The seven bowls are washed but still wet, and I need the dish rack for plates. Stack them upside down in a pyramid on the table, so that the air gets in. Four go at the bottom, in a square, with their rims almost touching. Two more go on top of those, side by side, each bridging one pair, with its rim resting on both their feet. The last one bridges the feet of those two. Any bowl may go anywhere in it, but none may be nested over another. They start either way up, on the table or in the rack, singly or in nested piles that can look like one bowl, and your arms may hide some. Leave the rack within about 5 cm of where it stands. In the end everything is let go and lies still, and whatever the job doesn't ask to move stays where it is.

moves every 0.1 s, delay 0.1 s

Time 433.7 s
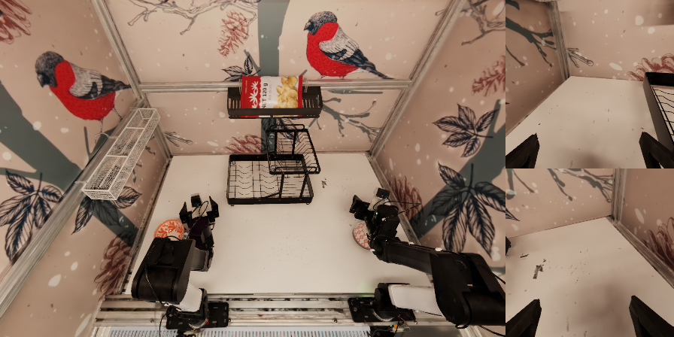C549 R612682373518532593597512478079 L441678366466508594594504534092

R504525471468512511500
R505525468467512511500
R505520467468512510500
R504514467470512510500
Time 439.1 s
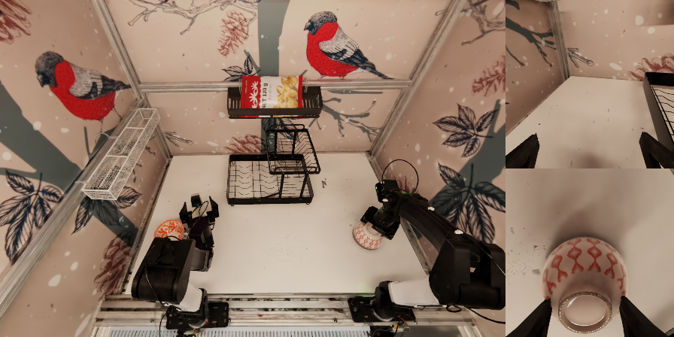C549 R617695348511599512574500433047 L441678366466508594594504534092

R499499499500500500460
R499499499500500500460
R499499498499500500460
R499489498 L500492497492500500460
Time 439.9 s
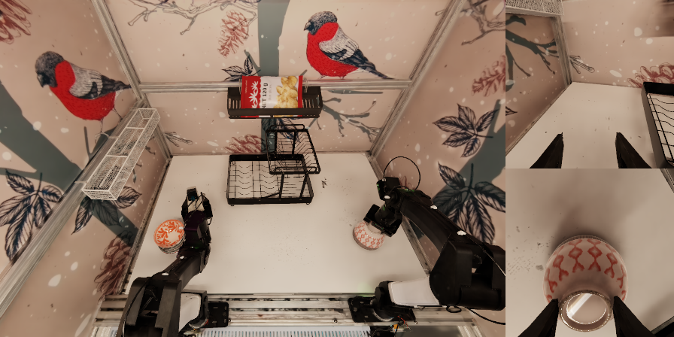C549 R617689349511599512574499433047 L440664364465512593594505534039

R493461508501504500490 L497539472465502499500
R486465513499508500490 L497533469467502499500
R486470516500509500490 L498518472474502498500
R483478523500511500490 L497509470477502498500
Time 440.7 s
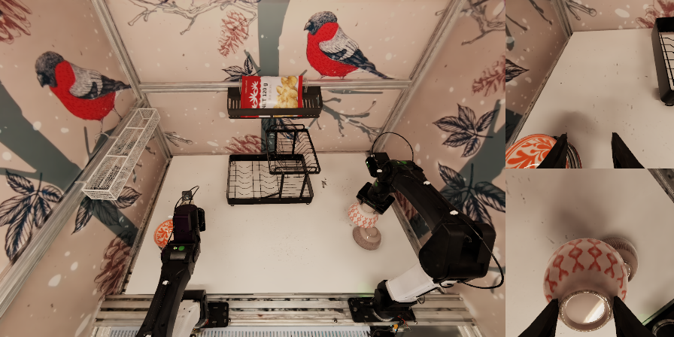C549 R608677362511599509566500425047 L438672349468555577595518527038

R484494528502514498490 L497505469479502499500
R486505524502513498490 L498503469480503499500
R491512515502513498490 L499505469480503499500
R494515514502512498490 L499504470481503500500
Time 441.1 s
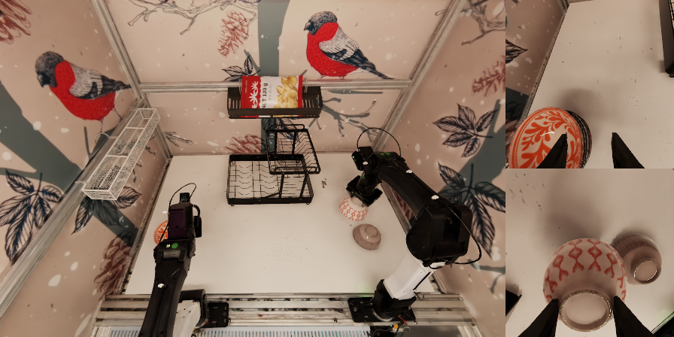C549 R602681370513599507557498418047 L436673341469569565595521522038

R496512513503510498490 L500502477485503500500
R498512509503509498490 L500503479486502500500
R499511505503508498490 L499502481488502499500
R500511503502507498490 L499499483490502499500
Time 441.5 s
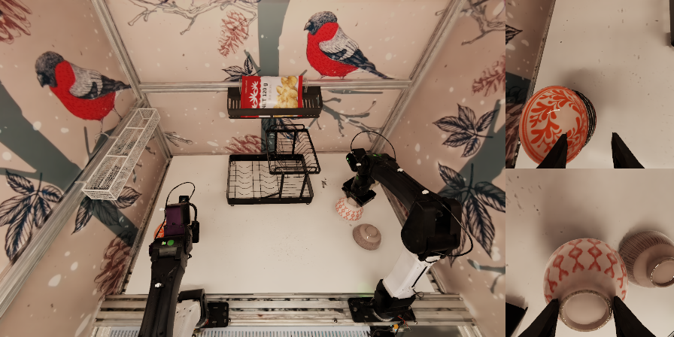C549 R601685372513599507551499414047 L436674336471577556596523518038

R500509503502506498490 L499498485492502499500
R500508504502505498490 L500497487493502500500
R500507503501504498490 L500497488493502500500
R500508503501504498490 L500497489493501500500
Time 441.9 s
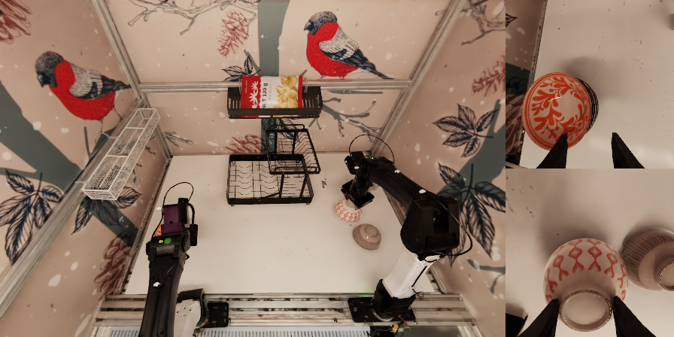C549 R602689372514599506546499411047 L436674332472582550596524515038

R500508502501504498490 L499497489494501500500
R500505501501504498490 L500497491495501500500
R500502502501503498490 L500496493
R500499502 L500495496
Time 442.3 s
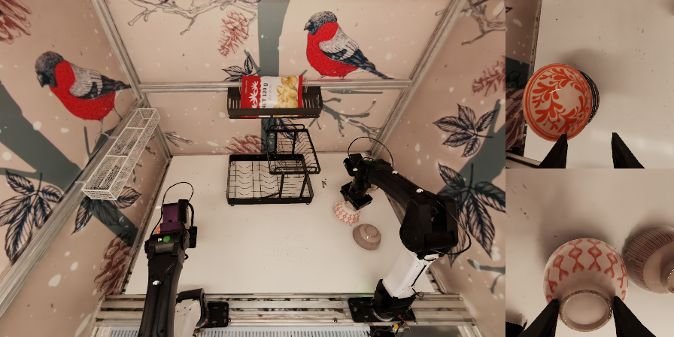C549 R602691372514599506544499410047 L436675330472584546596525514038

L500495498
L500495498
L500495498
L500496499
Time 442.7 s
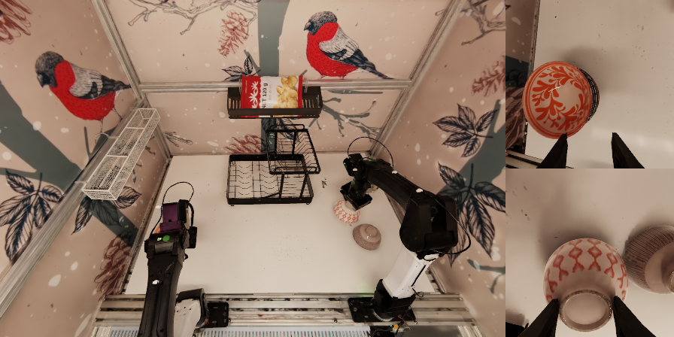C549 R601691372514599506543500410047 L436674329472585545596525513038

L500498499
hold
hold
hold
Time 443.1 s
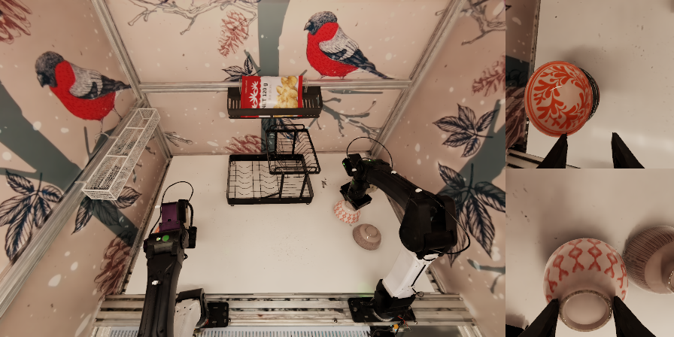C549 R602691372516599506543499409047 L436674329472585544596525512038

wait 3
R500507500 L497509508
R500514500 L495517513
R500519500 L494523517
R501518499 L497521513
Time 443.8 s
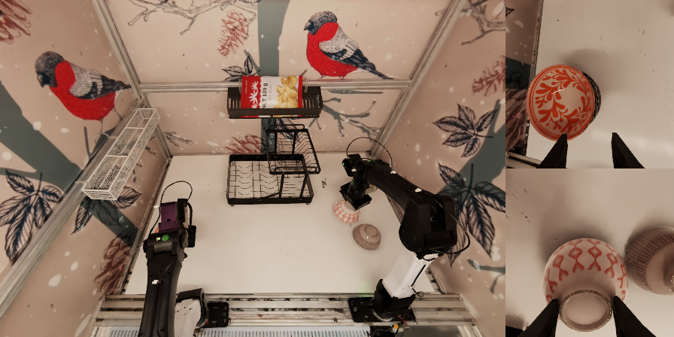C549 R602693372516599507542499409047 L435675330472584546596525513038

R501516499 L497519513
R501512500 L497515512
R501512500 L497517511
R501511499 L498517509
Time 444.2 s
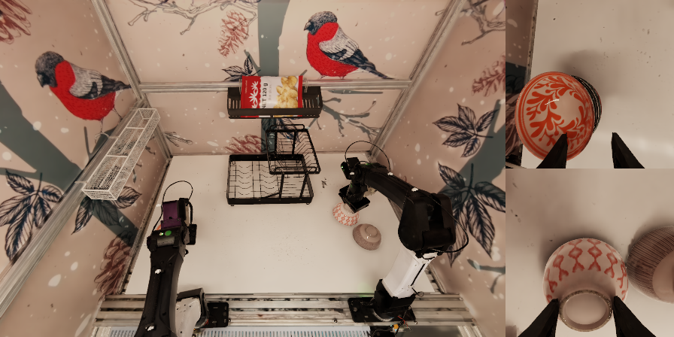C549 R602697372516599506542499409047 L433680334472585545596525513038

R501511499 L498516508501500499500
R501509499 L499513506
R501507499 L499513505
R501506499 L499514505
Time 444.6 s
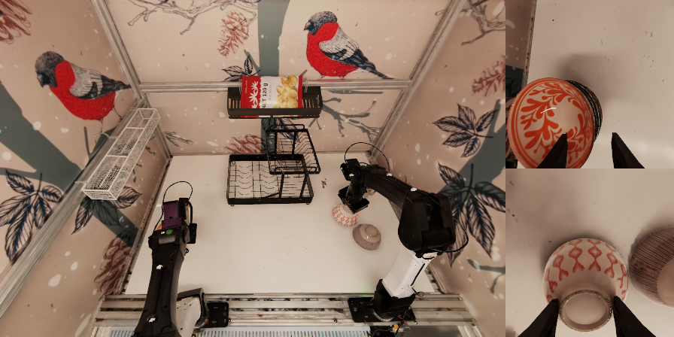C549 R602698372516599507542499409047 L433682336472584546596524514038

R501506498 L499516505
R501506498 L499515503
R501504498 L500512502
R501502500 L500510501
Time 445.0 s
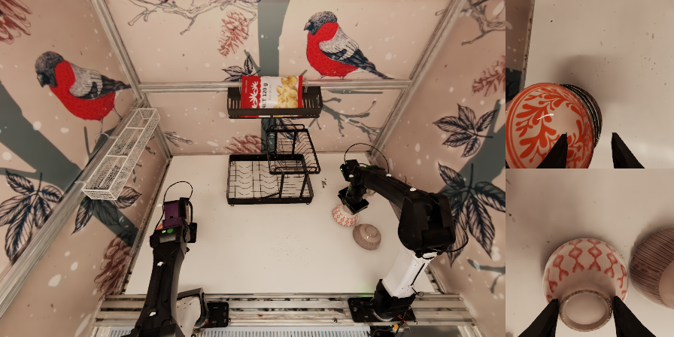C549 R602699372516599507542499409047 L432683337472584546596524514038

L501510500
L501510499
R499501498 L501510498
R499501498 L501509498
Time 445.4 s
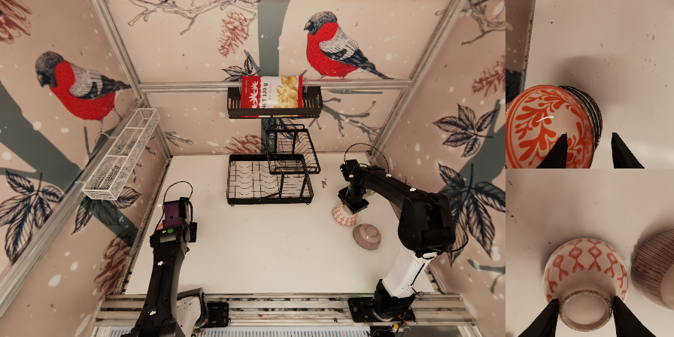C549 R602699372516598507542500409047 L432685338472584546596524514038

R499501498 L500505500
R500501498
R499501498
R499501498
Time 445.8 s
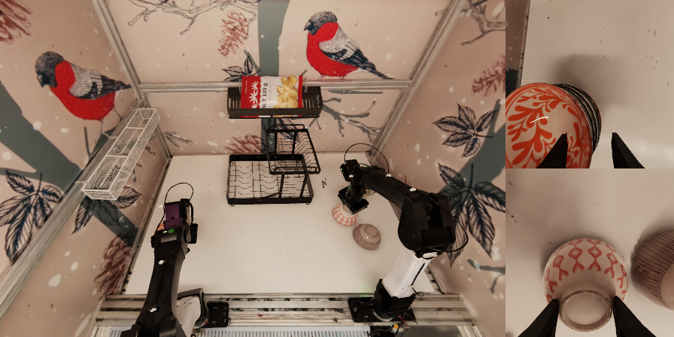C549 R602699372516598507542500409047 L432686338473585546596524513038

R499501498
R499501498
R499501498
R499503498
R500505498
R500505498
R499505498
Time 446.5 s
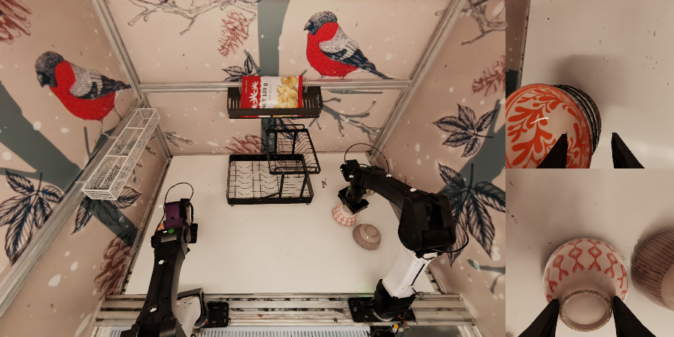C549 R602699372516598508543500410047 L432686338473585546596524513038

R499505498
R499505498
R499505498
R499505498
R499505498
R499505498
R499505498
R500505498
R500505498
R499505498
R499505498
R499501498
R499497498
R499497498499500501522 L500500499500500500462
R499497498499500501522 L500500499500500500462
R499497498499500501520 L501500499500500500484
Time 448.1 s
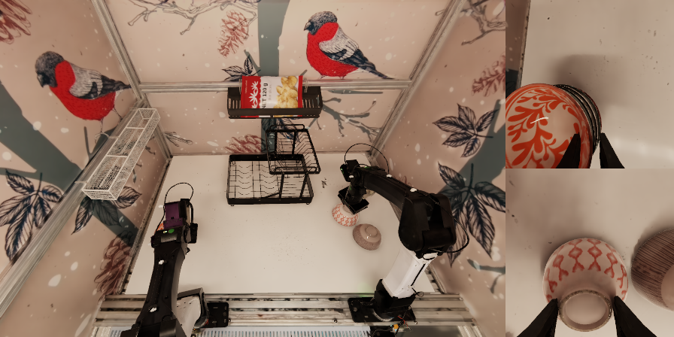C549 R602699372516599507543500410067 L432686338473585546596524512005

R499496500
R500495502
R500495502
R500485503 L500490499
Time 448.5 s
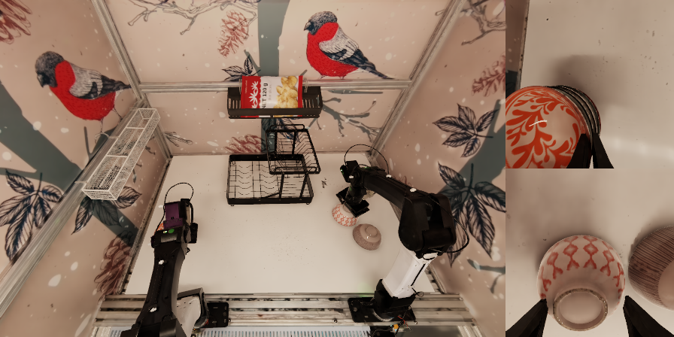C549 R601699371515599506544498410067 L432686338473585546596524512004

R500475504 L500480499
R497463504505498508521 L502463499
R493455501509495515521 L502448501
R486454491512493520511 L511441506504500494497
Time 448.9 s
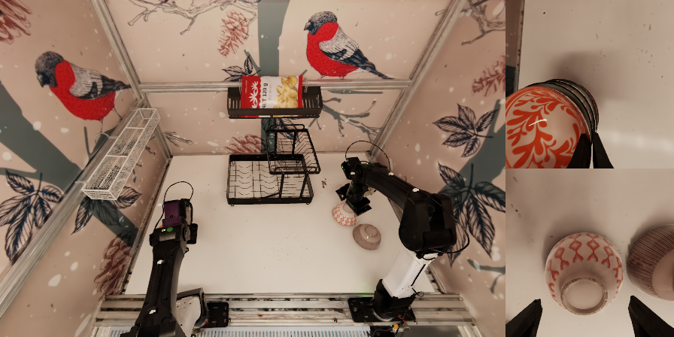C549 R601695371512599506544500410083 L433683336475587542597522512004

R477454487514491523500 L521443507506500486497
R468465482513490524500 L533455505505500480497
R465475481512490524500 L542465504505501477497
R473485488509492519500 L535474504505501482497
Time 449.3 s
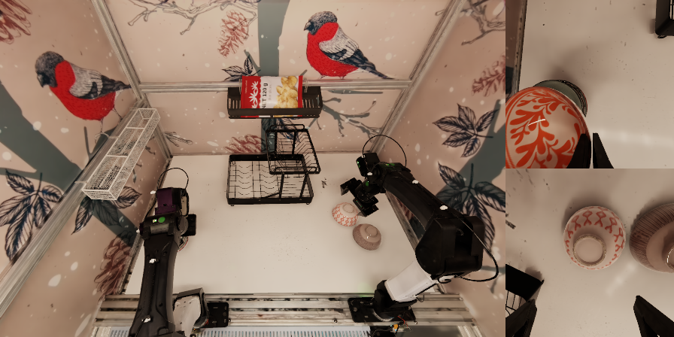C549 R594682365487598518549522416088 L441668335489589544599506512004

R472484491511493519500 L536476506506500481497
R470482492513493520500 L538474508507499480497
R475483493512494517500 L533473510508499484497
R472479493514493518500 L537471511510499482497
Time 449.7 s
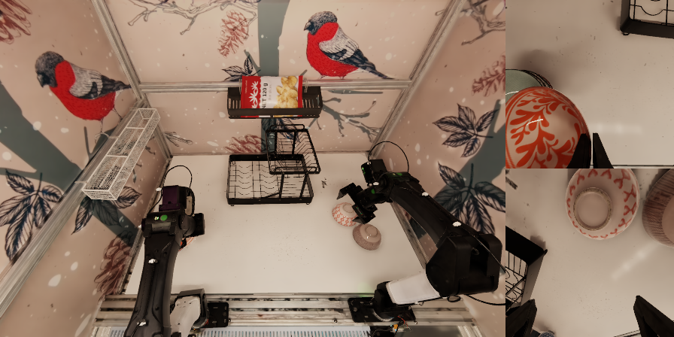C549 R588680359472594521549533419088 L450667334504591541599490513004

R469479493515492520500 L540471511510499480497
R472483493513493517500 L534472511510499482497
R470480493514493519500 L538470511511499480497
R467477493515493520500 L541469512511498478497
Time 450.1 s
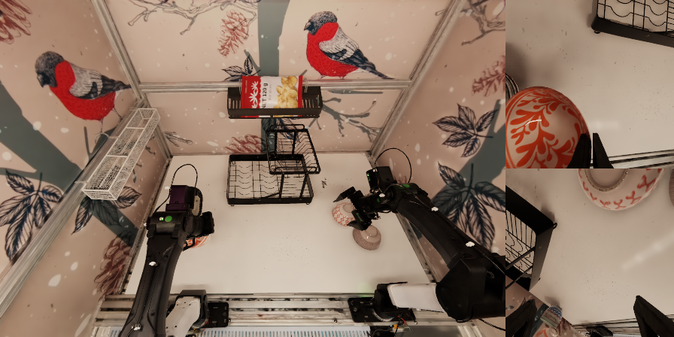C549 R582677354456586526546547425088 L461665333518589542595474514004

R471480494513494518500 L537470513511499481497
R469477492514493519500 L540471513511499478497
R467476492515493521500 L543472513511499476497
R471479493513494519500 L539474512511500479497
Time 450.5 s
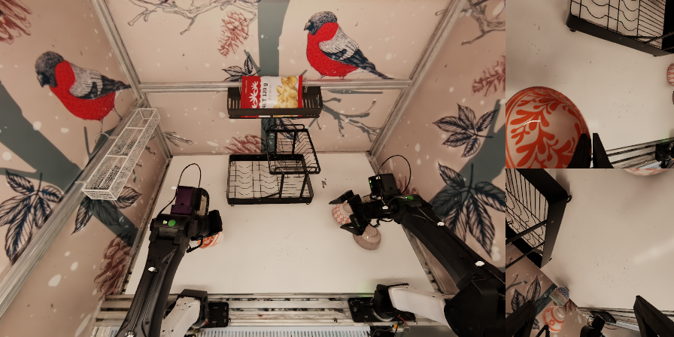C549 R575674349442575530542560432088 L471662333532584544589458515004

R470476492514493520500 L543471512511500477497
R468473493515493522500 L545468514511499475497
R471476493513494519500 L540469514511500477497
R470473491514493521500 L543466514512500475497
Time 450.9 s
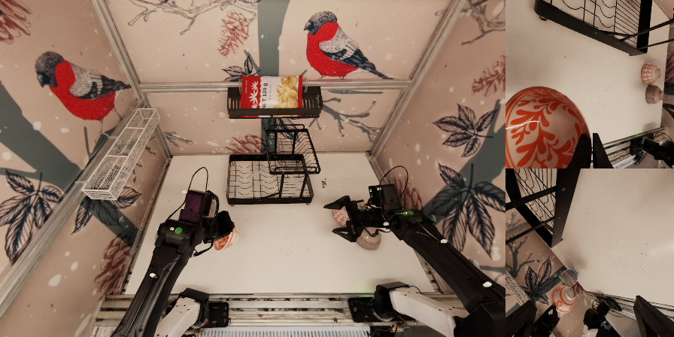C549 R567672344428562532535571439088 L481661332545577545581443516004

R468470491516493522500 L547463514513499473497
R473473493514494519500 L542463513513500476497
R471469491515493521500 L545459513513499473497
R470466492516493523500 L547456515513498471497
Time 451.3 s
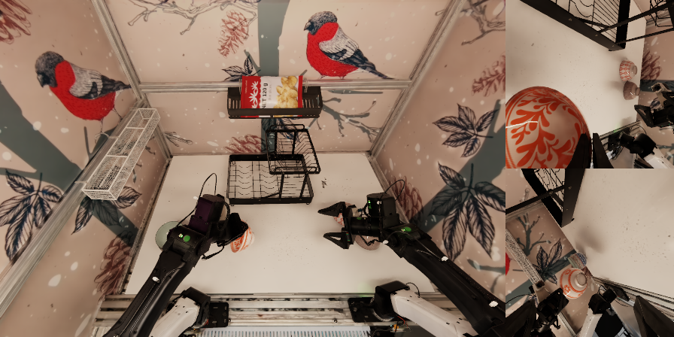C549 R558669339417546531525581447088 L493661332558567546569429517004

R473470491515494520500 L542456515514499474497
R474467491515494521500 L541453515514499473497
R476464493516495521500 L538450516515497473497
R477466491516495520500 L538451516515497473497
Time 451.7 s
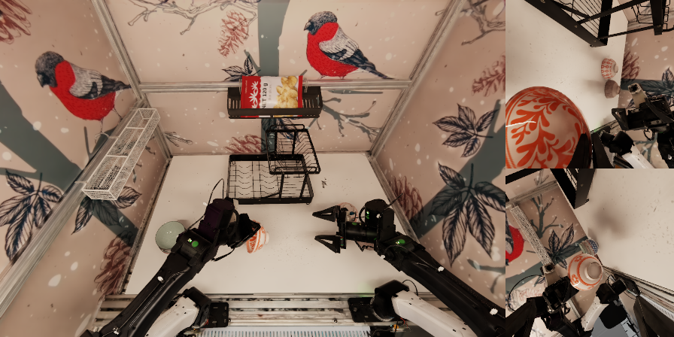C549 R551668335410532529515587453088 L502661331567558546558420517004

R483467494514497517500 L532451513515498477497
R490468500513499513500 L527450515515497477497
R496472503511501509500 L525450515515497478497
R498477503510501507500 L524452513514498479497
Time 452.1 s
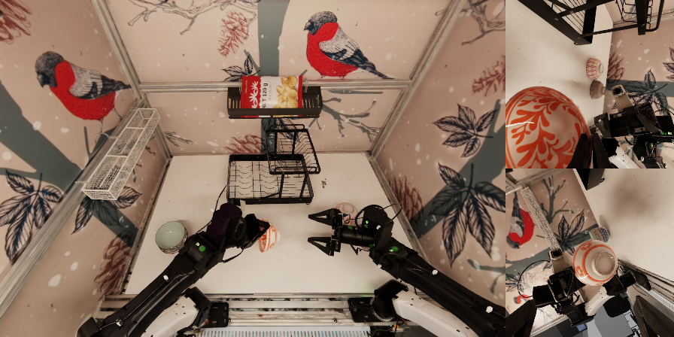C549 R546664332405520526507590458088 L509660332573549548547413516004

R499482502508500505500 L522453512514499481497
R499484502508500505500 L520452512514499481497
R499485501507500504500 L519452511514499481497
R499487501507501504500 L519452510514499481497
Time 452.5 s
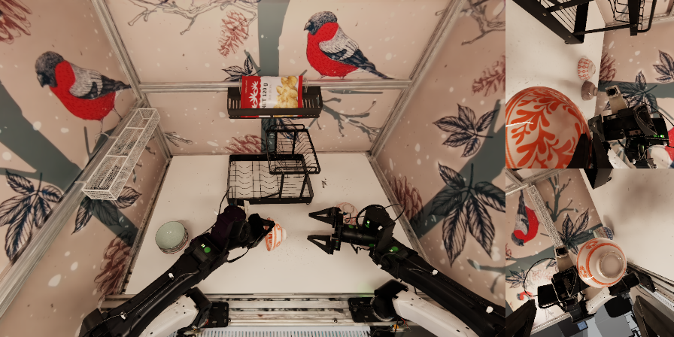C549 R546662332405516527505592461088 L514659333575543550541410516004

R500490501505500503500 L519452509514499481497
R500494500503500502500 L516452509514500483497
R500497501 L513452508514500484497
L510453508514500486497
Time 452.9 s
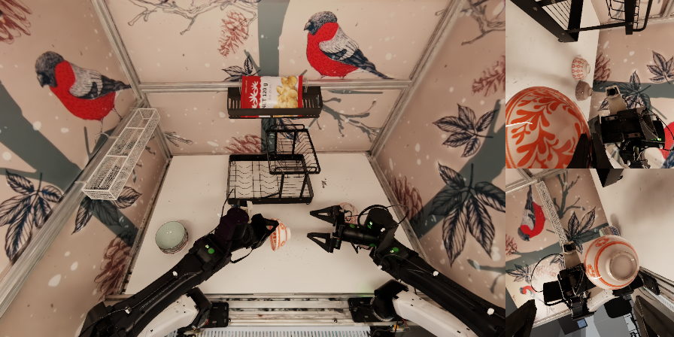C549 R545659333405512527502594465088 L516659333577539550537408516004

L509454508513500486497
L509455507513500487497
L509456507513500487497
L508457506512500488497
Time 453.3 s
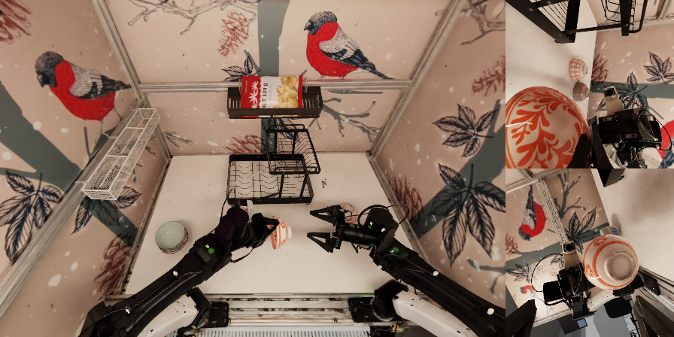C549 R545659333405512527502594465088 L517658333577538551535408515004

L507460506511500489497
L506464506510500490497
L505468505509500491497
L504474504508500493497
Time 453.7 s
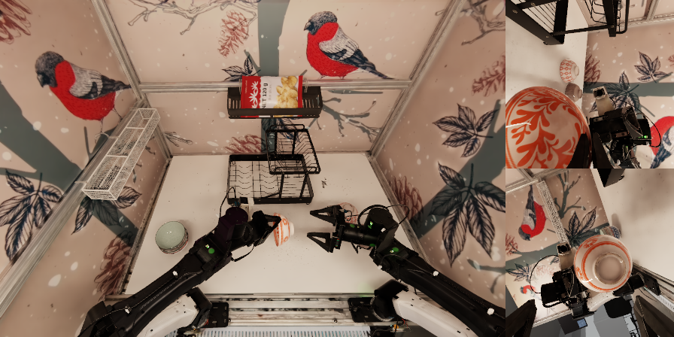C549 R545659333405512527502594465088 L518653334579531553530405510004

L502482502505500495497
L501491501503500498497
L500497500
hold
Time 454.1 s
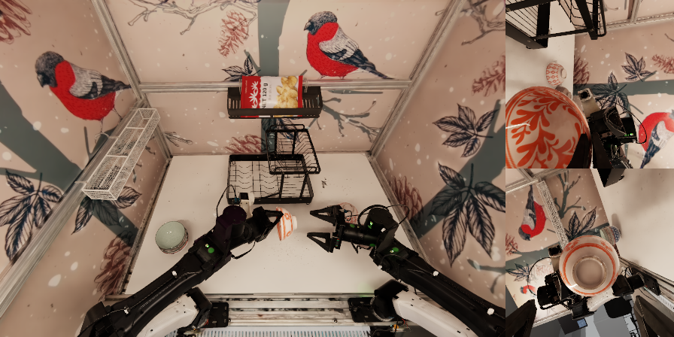C549 R545659333405512527502594465088 L519647335581524554525403505004

hold
hold
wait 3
R489501503
R480502505
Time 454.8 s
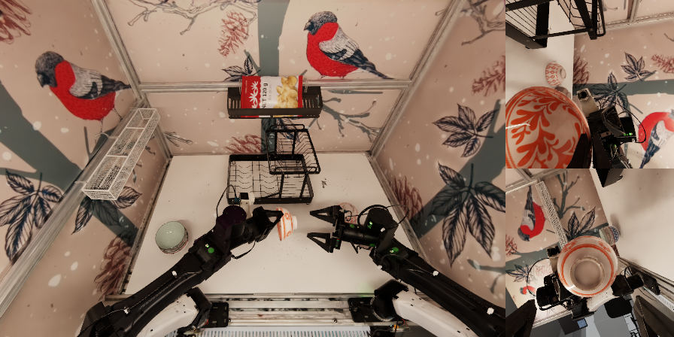C549 R545660333405513527502593464088 L519647335581524554525403505004

R475500506
R484493508504502502500
R488486510506504503500
R489481510507503504500
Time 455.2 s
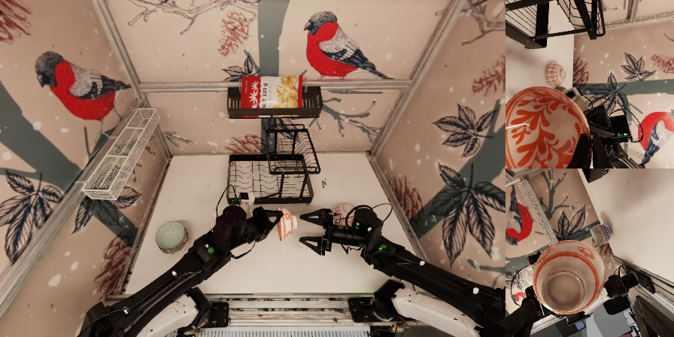C549 R539665333405517525506592460088 L519647335581524554525403505004

R486484509506502504500
R488487508505502503500
R490487507505502504500
R490486507505502504500
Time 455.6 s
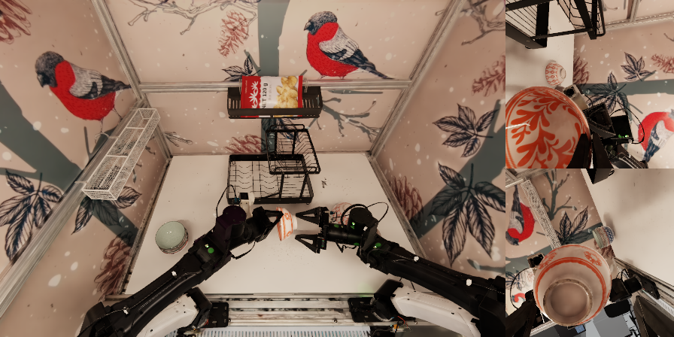C549 R535665334405517525506592461088 L519647335581524554525403505004

R490486507505502504500
R490486507505502503500
R493486506505502503500
R496486505504502503500
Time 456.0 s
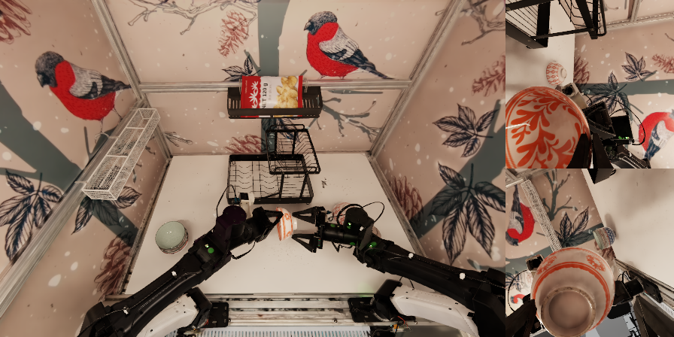C549 R533665334405517526506592462088 L519648335581524554526403505004

R497487504504501503500
R498487503504501503500
R498487503504501503500
R498487503504501503500
